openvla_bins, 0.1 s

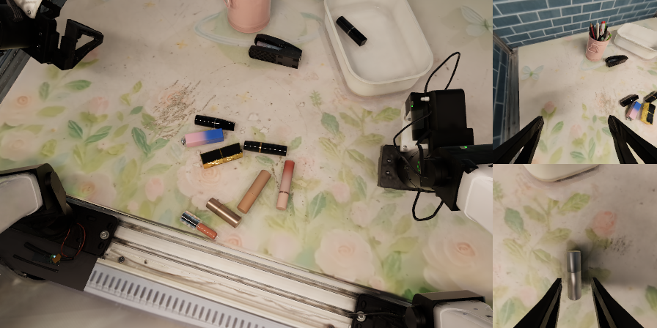R 258 7 709, 6 0 100, 100 8 -6, 43. L -271 -218 652, 48 -31 82, 80 55 -26, 92. Camera 694, 0 -40 -91

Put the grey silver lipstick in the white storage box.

128 129 131 128 128 128 119 128 128 128 128 128 128 252
